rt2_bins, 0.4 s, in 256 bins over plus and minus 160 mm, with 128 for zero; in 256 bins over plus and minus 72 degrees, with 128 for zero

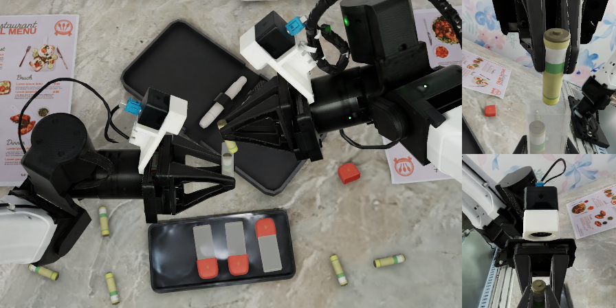R 268 -10 245, -14 95 -29, 90 0 -44, 9. L 236 2 178, 0 -100 -1, -90 0 44, 25. Camera 3 -4 850, 36 0 -93, 0 -100 0

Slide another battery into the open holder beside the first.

0 125 132 119 127 130 128 255 128 129 125 127 127 128 255
